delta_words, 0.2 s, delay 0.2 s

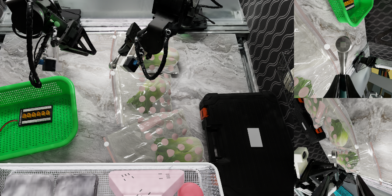R -178 475 352, 63 76 -15, -67 63 39, 45. L -78 517 383, -75 65 4, -62 -73 28, 13. Camera 716, 0 92 38, 100 0 0

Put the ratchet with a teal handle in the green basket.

R right 2 down 2 close 1 L left 40 up 3 near 6 cw 2 tipleft 3 close 13
